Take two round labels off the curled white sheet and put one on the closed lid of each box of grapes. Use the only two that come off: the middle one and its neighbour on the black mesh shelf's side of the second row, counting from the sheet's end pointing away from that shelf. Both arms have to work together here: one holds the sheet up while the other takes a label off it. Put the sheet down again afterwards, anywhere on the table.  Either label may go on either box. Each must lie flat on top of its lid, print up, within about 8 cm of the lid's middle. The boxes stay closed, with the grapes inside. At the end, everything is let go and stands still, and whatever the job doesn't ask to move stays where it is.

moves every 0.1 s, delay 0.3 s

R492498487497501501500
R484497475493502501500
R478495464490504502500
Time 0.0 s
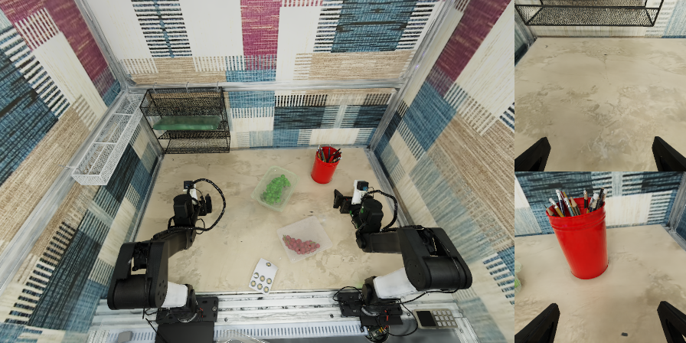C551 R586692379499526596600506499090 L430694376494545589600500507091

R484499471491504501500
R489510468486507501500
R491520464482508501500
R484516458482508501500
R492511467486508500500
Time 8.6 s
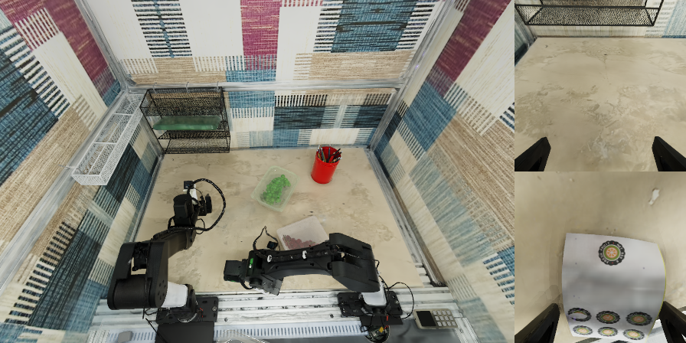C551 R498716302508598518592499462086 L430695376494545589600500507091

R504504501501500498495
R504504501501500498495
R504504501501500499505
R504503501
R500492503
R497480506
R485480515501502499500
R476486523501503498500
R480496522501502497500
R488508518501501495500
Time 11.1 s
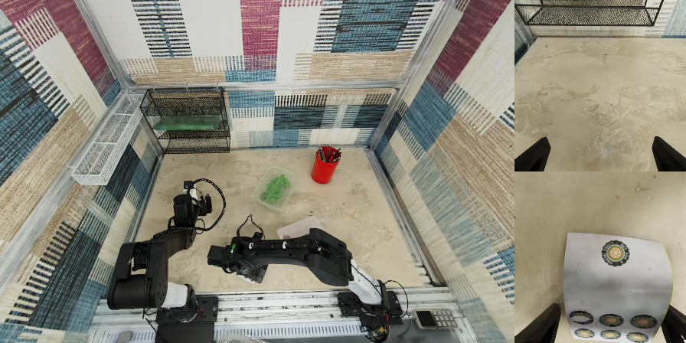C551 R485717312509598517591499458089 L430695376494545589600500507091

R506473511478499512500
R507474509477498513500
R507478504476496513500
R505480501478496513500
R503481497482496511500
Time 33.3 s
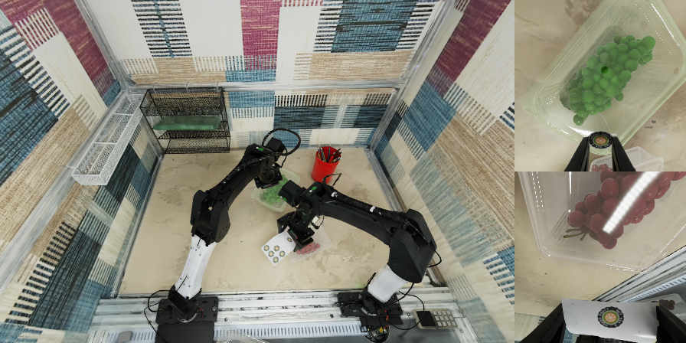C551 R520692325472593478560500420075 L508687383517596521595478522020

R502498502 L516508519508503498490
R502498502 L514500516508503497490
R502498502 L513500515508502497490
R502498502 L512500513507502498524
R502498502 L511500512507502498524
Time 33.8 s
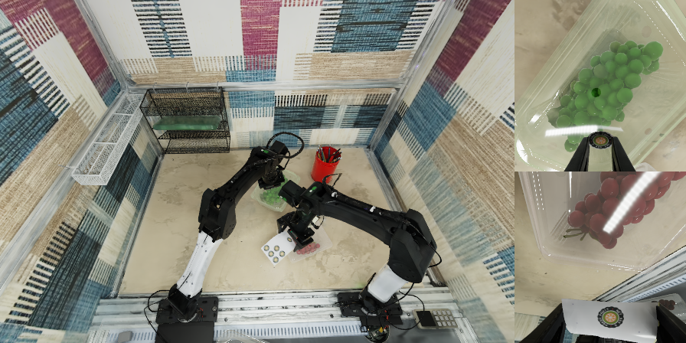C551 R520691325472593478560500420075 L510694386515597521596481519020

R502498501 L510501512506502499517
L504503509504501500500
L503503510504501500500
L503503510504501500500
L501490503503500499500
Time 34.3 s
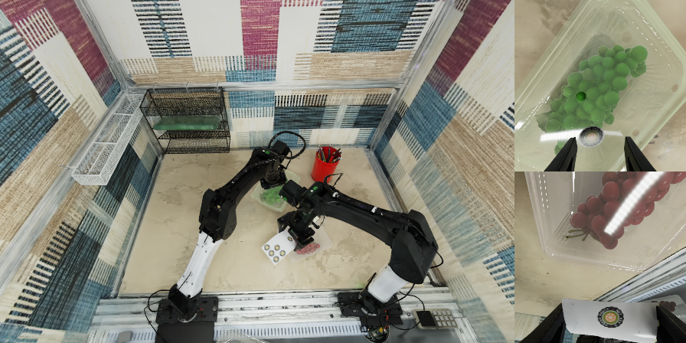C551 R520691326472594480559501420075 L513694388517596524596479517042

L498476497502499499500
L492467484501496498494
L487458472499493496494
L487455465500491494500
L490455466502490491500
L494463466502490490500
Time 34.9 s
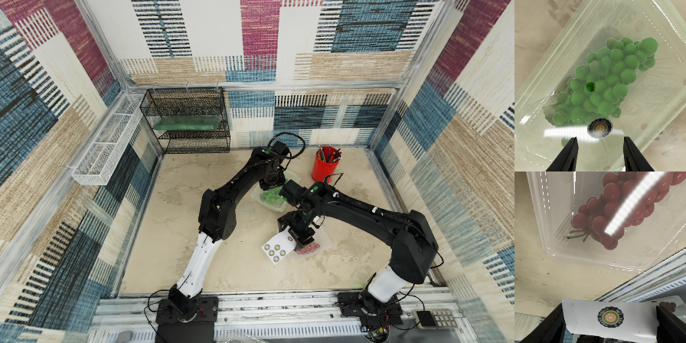C551 R520691326472594481559501420075 L510693384514597519596482519039

L496472467502490490500
L499475470502490489500
L499474471503489489500
L500472472503489488500
L499472471503489489500
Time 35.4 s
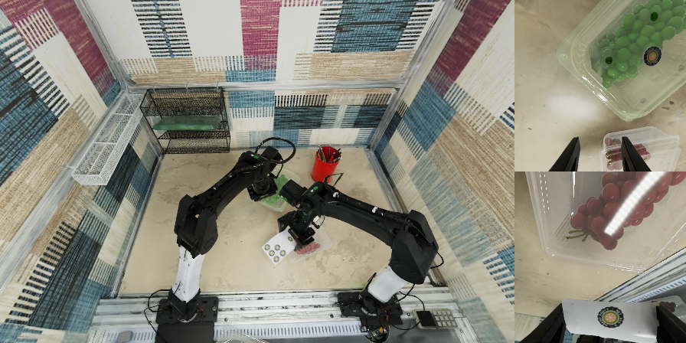C551 R520691326472594480559501420075 L500685365513598513593484532037

L499473471502490489500
L503476469502490489500
L507479466502491490500
L511481464502491491500
L519482465502492491500
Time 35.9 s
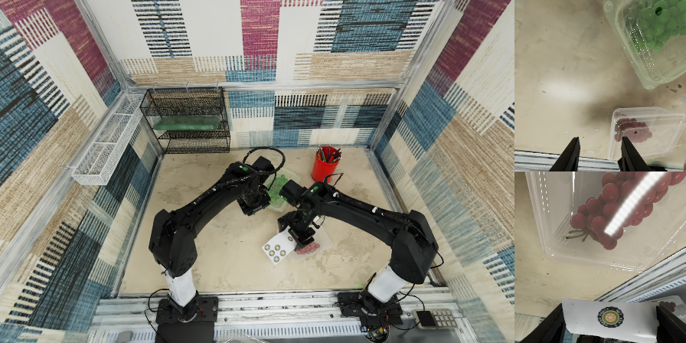C551 R520691326472594480559501420075 L494680349516598510587481545037

L524484467502493491500
L526486468502493492500
L527488470503493493500
L526488474504493493500
L524487480505493493500
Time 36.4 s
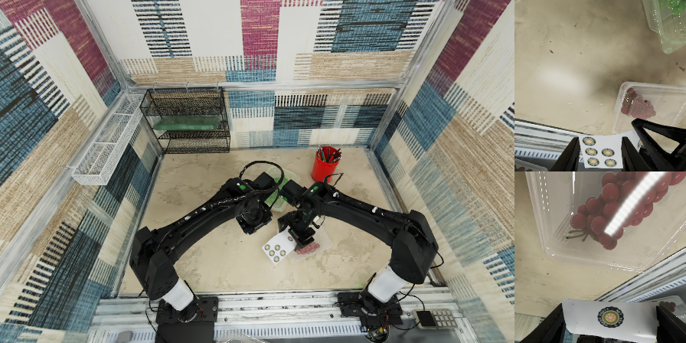C551 R520691326472594480559501420075 L497678332519598508583480552037

L521487487505494493500
L518487493505494493500
L516491498505495493500
L515494501505496493500
L515495503505497493500
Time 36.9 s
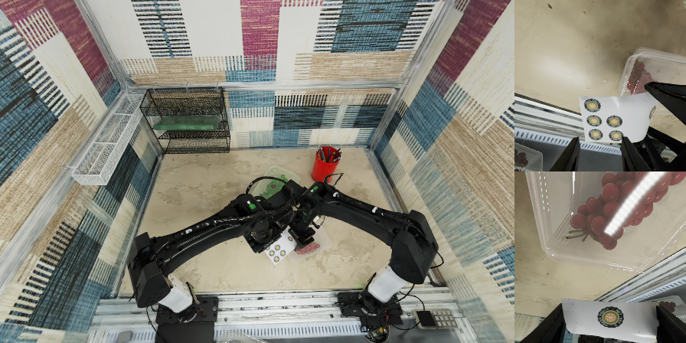C551 R520691326472594480559501420075 L503678318519598507581480555037

L517495504506498493500
L517494504506499493500
L517495504506499493500
L517496504505499493500
L516494505505499493500
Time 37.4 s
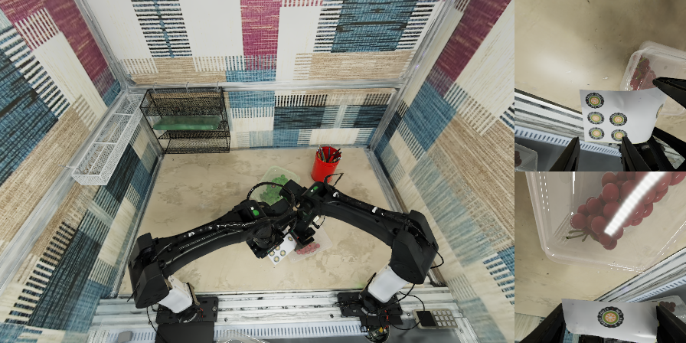C551 R520691326472594480559501420075 L504680316519598507579481558037

L515492506505499493500
L514490507505499494500
L513490507505499494500
L512490506505500494500
L512490506505500494500
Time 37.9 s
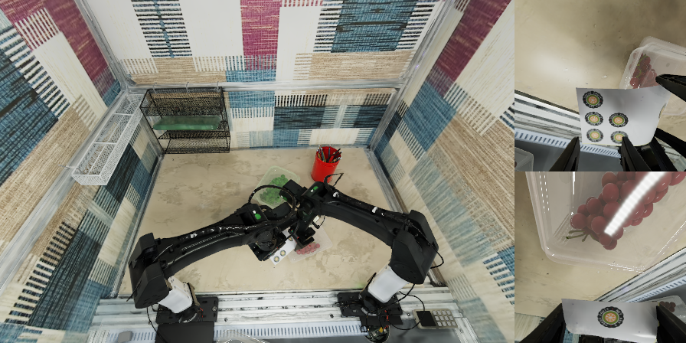C551 R520691326472594480559501420075 L506682315520598507579480558037

L512490506505500494500
L512490506505500494500
L512490506505500494500
L512490506505500495500
L512490506505500495500
L512490506505500495500
L512490506504500494500
L512490506504500494500
L511490506504500495500
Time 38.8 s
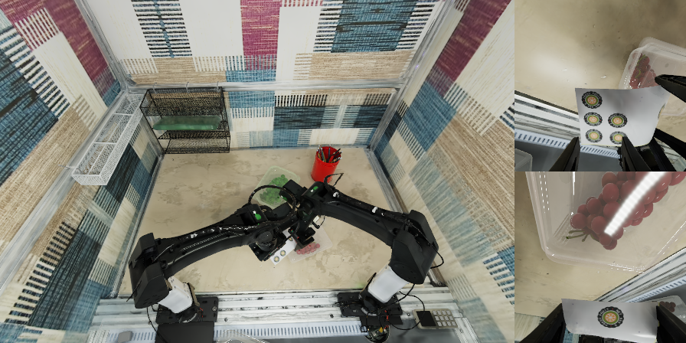C551 R520691326472594480559501420075 L506682315520598508578479558037

L510490505504500495500
L510490505504500495500
L510490505504500495500
L510490505503500495500
L510490505503500495500
L510490505503500495500
L510491505503500495500
L510490505503500495500
L509491505503500495500
L508491505503500496500
L508491504503500496500
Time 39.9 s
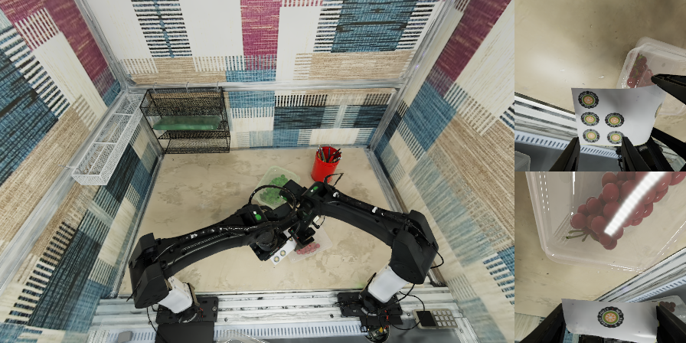C551 R520691326472594480559501420075 L507682315521597509578478558037

L508491504503500496500
L508491504503500496500
L509494505503500496500
L511496506503500496500
L511497506503500496500
L512500506503500496500
L512503506502500496500
L511505506502500497500
L510508505
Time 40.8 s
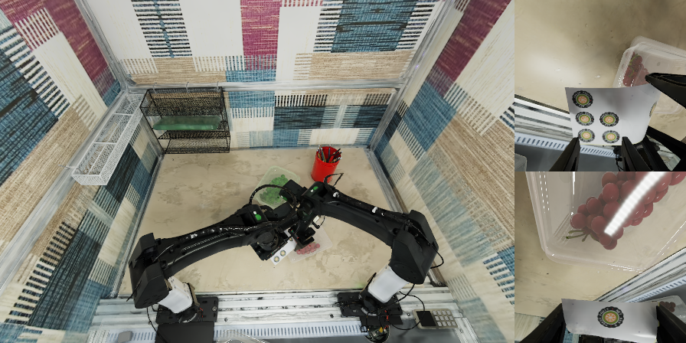C551 R520691326472594480559501420075 L508681316523597510578476558037

L509510505
L508508504
L508508504
L508508504
L508510504
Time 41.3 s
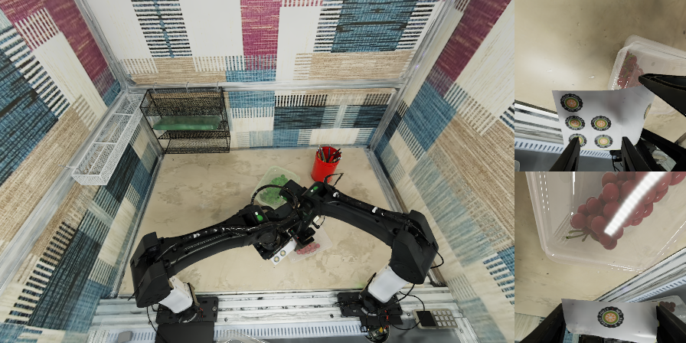C551 R520691326472594480559501420075 L510683317524596511577474558037

L508511504
L508510504
L508510504
L507510504
L507510504
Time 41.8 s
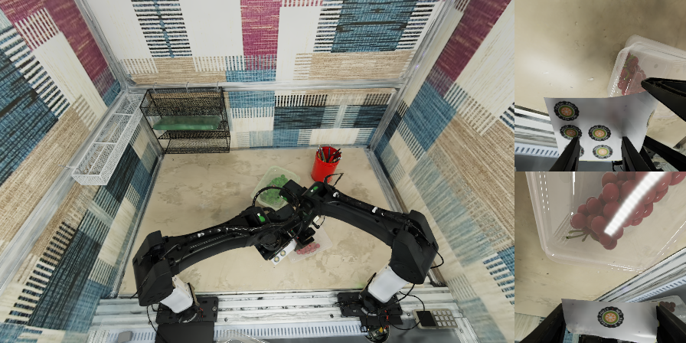C551 R520691326472594480559501420075 L511685318524596511577474558037

L507510504
L507512503
L506511503
R497499499 L505510502
R497499499 L500500500
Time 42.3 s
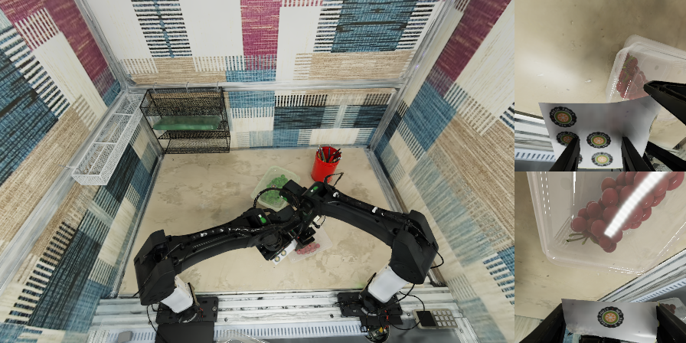C551 R521691326474595481559501420075 L512687318525596512577472558037

R496499499
R496499499
R497499499
R497499499 L500501500500500500475
R496499499 L500501500500500500475
R497499499 L500502500500500500487
R497499499 L500502500500500500493
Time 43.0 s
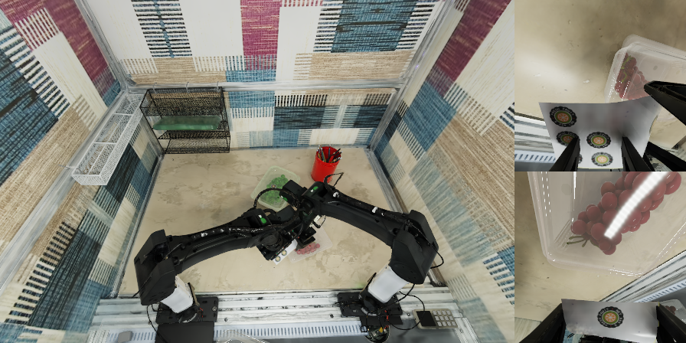C551 R522691327475595482559501420075 L512688318526596512577472557037

R497499499 L500502500500500500493
R497499499 L500502500500500500493
R497499499
R497499499
R497499499
R497499499
R497499499
R497499499
R497499499 L497493498
R497499499 L494484497
R498499499 L491476495
L490470495
R518502505 L493473496
R536504510503500495490 L496477498
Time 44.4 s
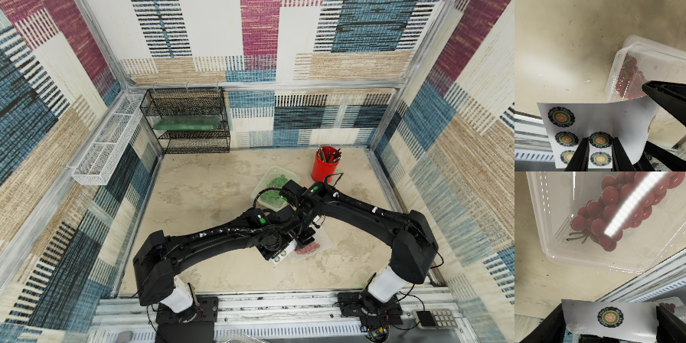C551 R520691326472594480560501420075 L511687318525596512577472558020

R551505513503499494490 L497483498
R561508513503499492490 L499486499
R563510508502497491490 L501486500
R562511504501495490490 L501485501
R562510502500495490490 L511489506500500500490
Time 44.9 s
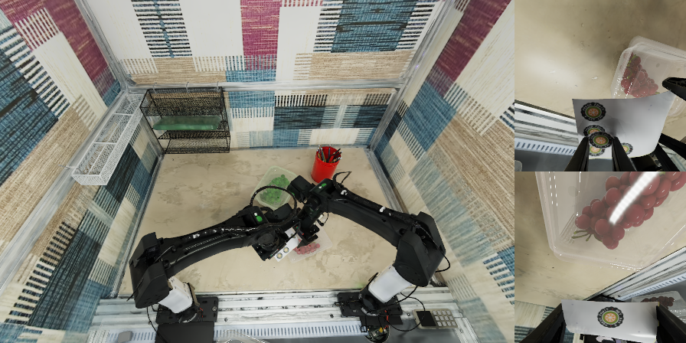C551 R525689329465592480559505419075 L509683317523597511578475558020

R562510502499494490490 L522492512499500502490
R563510499499494490490 L531496518499500503490
R563510498498494490490 L531503519498500505490
R563509496498493490490 L528505517497500506490
R562509496498493490490 L528503518498500506490
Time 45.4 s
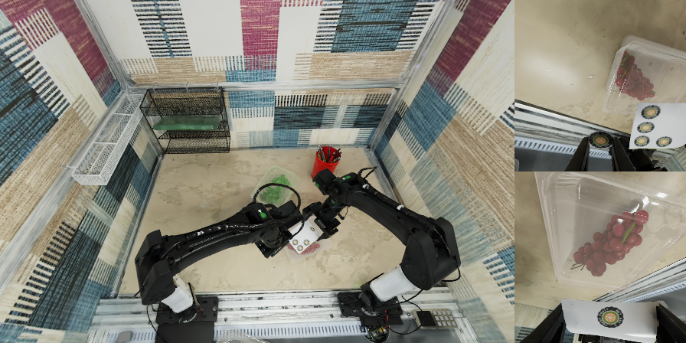C551 R543689335465592482558507419075 L513682319522597510578476558020

R562509495497493490490 L527503518498499507490
R562509494496492490490 L525505518498499507490
R561509494495492490490 L523507517497499508490
R560509495495492490490 L517511513497499507490
R559509496494492490490 L511514510498499506490
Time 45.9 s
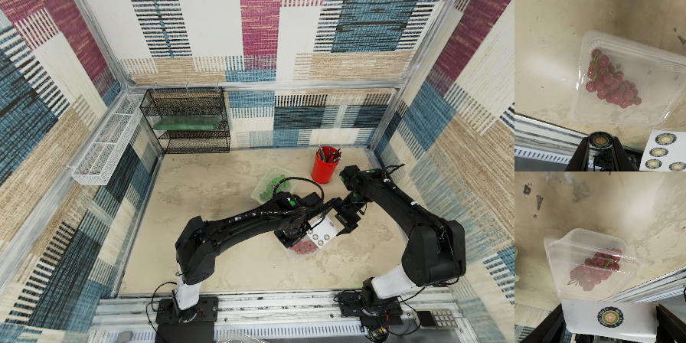C551 R561689339464592485559510420075 L526686326515599507579483559020

R559509495494492491490 L506515507498499506490
R557515494493492491490 L505517507499499504490
R555521492492491491490 L506520507
R547522490491492492490 L504518506
R541528490492492492490 L503516506
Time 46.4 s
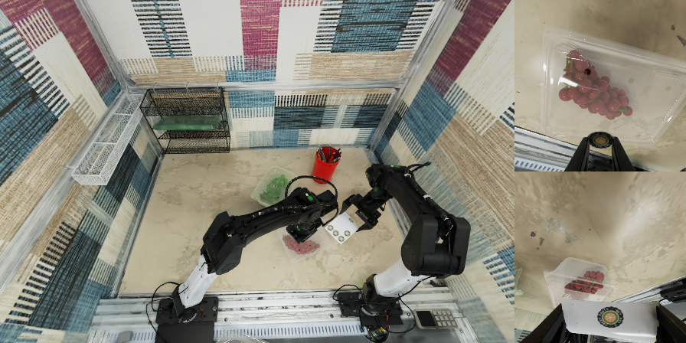C551 R578690343465593487560511421075 L534692330509599504580490559020

R537534492494493492490 L503514505
R532542492494494492490 L502510505
R528549489493495493490 L502506505
R525552487492495493490 L501504505500499500524
R524552488493496493490 L501503504500499501524
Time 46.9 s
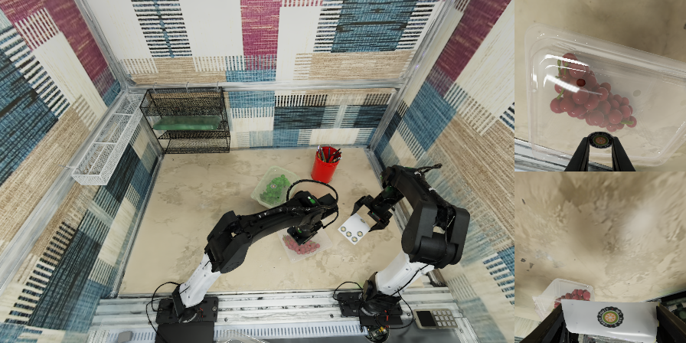C551 R592698345467593485563510423075 L535699331507600504580492559020

R521541488493496493490 L498490504500499501517
R518531487493497493490 L496477504
R515519485493497493490 L485467503501499501500
R513514483493498493490 L473465501
R512512480491498494490 L471473498501500503500
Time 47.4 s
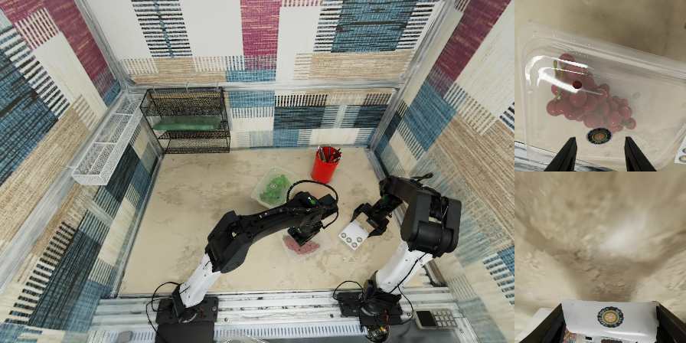C551 R597713346467593484565510424075 L535698331508600504580491559043

R512511479490498494515 L464471499502500503500
R512510479490498494515 L460473500503500502500
R511510479490498494512 L459478500502500502500
R511499478490498494500 L458477500502500502500
R511488478490498494500 L458476501503501501500
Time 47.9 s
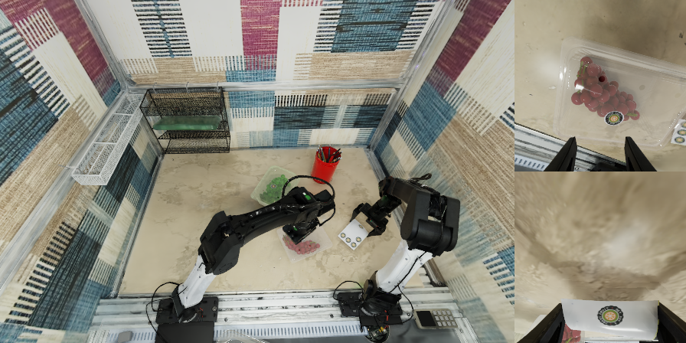C551 R597714348468594486565511425083 L528691330505600504580493560043

R511484478490498494500 L462479500503501502500
R513474478491498494500 L460478500503501502500
R514470476492498493500 L462479500503502502500
R514470474491498494500 L461481499502502502500
R513479474490498494500 L471483500502501502500
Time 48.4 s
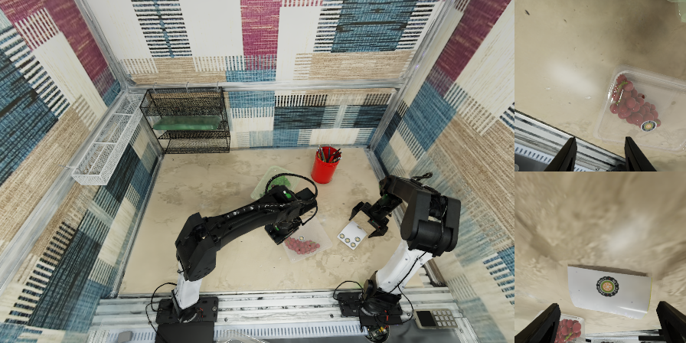C551 R597712347468593485565510425089 L513686328502600505580495560043

R512484473490498494500 L476485500
R512486472490498494500 L478487500
R513485473490498494500 L477488499502501502500
R513485476491498493500 L478487500
R513488477491498494500 L481487500
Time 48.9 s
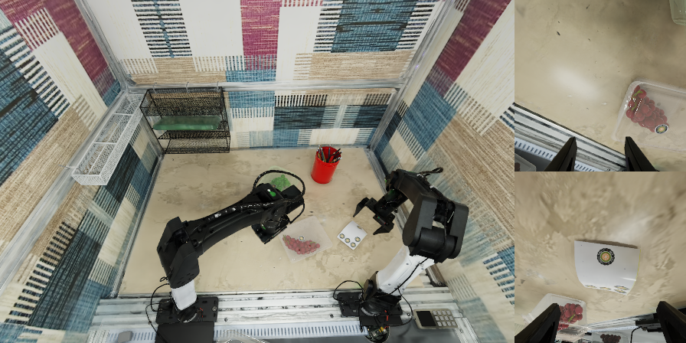C551 R598703346468594486565511425089 L504682328500600507580495560043

R512490477491498494500 L483488501
R513490477491498494500 L484489501
R513490477492498493500 L484489501
R513489478492498493500 L484489500501501501500
R512492478492498493500 L486489500
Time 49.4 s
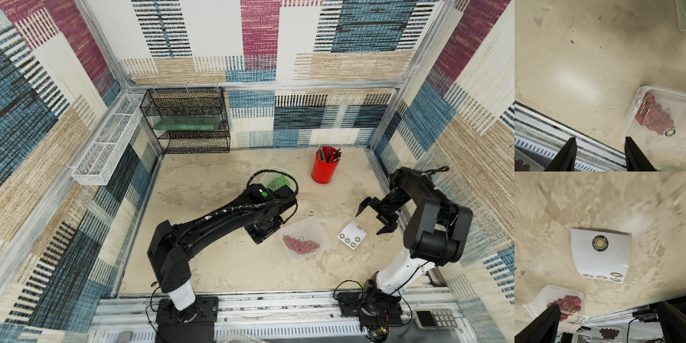C551 R598699344468593485565510425089 L498681327499600508580496560043

R512495480492498494500 L490490500
R512498480492498494500 L491491500
R512498481492498494500 L492492501
R511498481492498494500 L492492501
R511498481492498494500 L493492501
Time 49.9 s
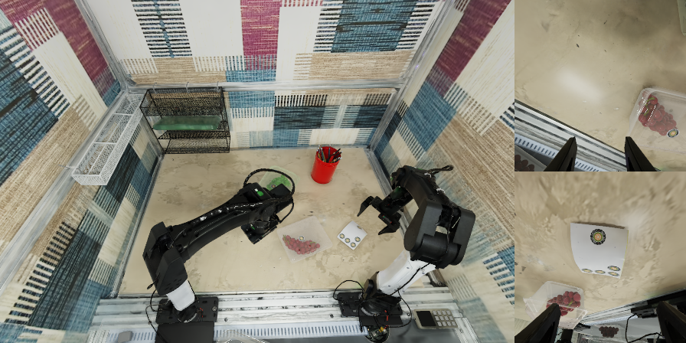C551 R599696343468594485565510425089 L495680327499600508580496560043

R511498482492498494500 L493492501
R511498482492498494500 L493492501
R512499482492498494500 L493492501
R512499482492498493500 L493492501
R512499482492498493500 L494492501
R511499482492498494500 L496494501
R511499482492498494500 L499496501
R511499482492498494500 L500497501
R511499482492498494500 L501497501
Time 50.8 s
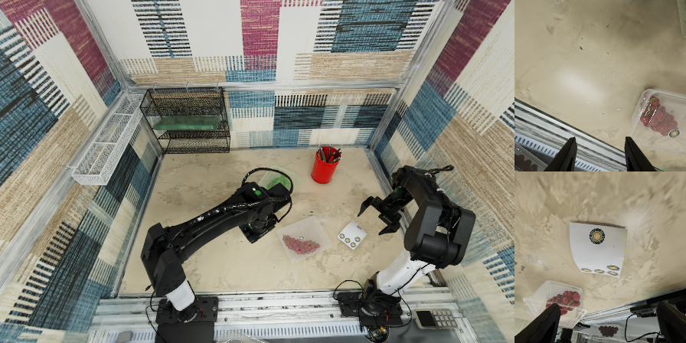C551 R599696343468593484565510425089 L494679327498600508580497559043

R511499482492498494500 L501497501
R511499484493498494500 L501497501
R509499488495498495500 L501498502
R506500492497499496500 L501497502
R505500494498499497500 L501498501
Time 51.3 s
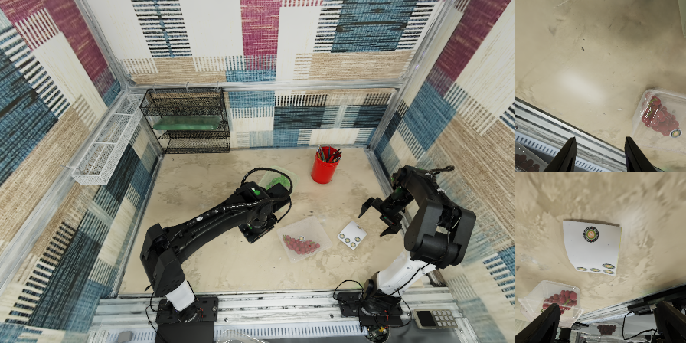C551 R600696341469593481565507425089 L493679327498600508581497559043

R504500495498499497500 L502497501
R504500496498499497500 L501498501
R504500496498499497500 L502497501
R504500496498499497500 L502497501
R504500497498499497500 L502498501
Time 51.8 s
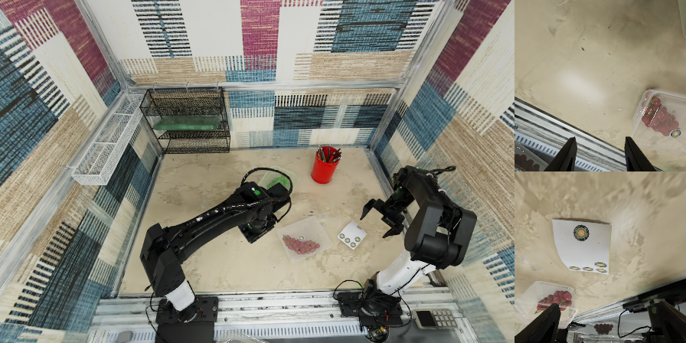C551 R601696339471593479566504425089 L493679327498600508581497559043

R503501497 L501498501
R503501497 L502498501
R504501497 L502498501
R504501497 L502498501
R504501497 L502498501
R503501497 L502498501
R503500497 L502497501
R503500498 L502498501
R502500498 L502498501
R502500498 L502498501
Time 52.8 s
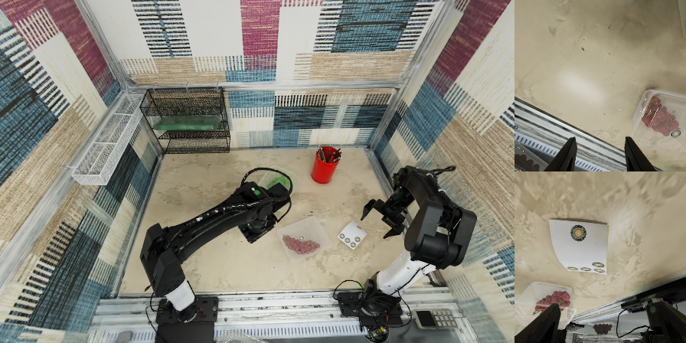C551 R601696339472594478566503425089 L493679327498600508581497559043

R502500498 L502498501
R502500498 L502498501
R502500498 L501498501
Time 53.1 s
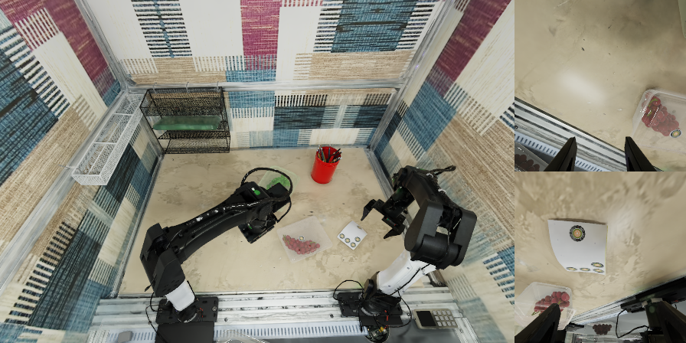C551 R601696339472594478567502425089 L493679327498600508581497559043

done
